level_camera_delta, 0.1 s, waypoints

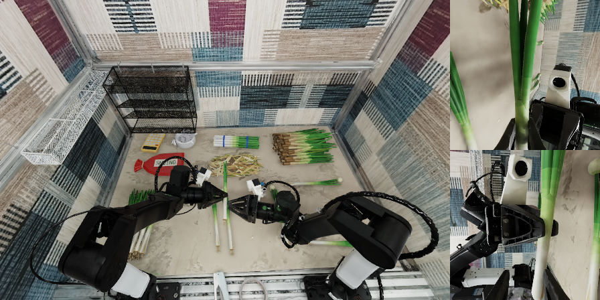R 18 665 286, -97 8 21, 9 100 1, 36. L -15 684 333, 91 38 16, 38 -93 4, 13. Camera 798, -1 78 63, 100 1 0

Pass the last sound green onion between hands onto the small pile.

R561511479502478478500 L447485487503504525498
